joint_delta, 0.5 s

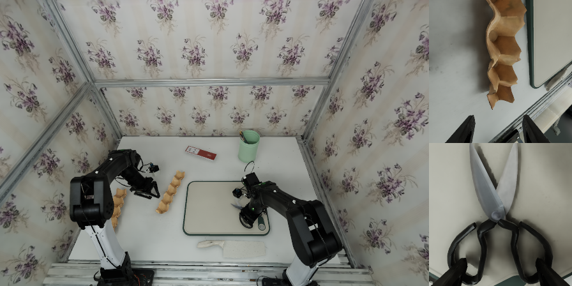R joints 23 99 57 -44 -3 -26, 271 -179 27, 5 7 -100, 75 -66 0, 75. L joints 7 112 83 -77 27 25, 308 265 91, -19 -48 -85, -19 -83 52, 51. Camera -108 -53 916, 67 6 -74, 6 -100 -2

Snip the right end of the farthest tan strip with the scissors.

R500500500500500500499 L556575485499615616501
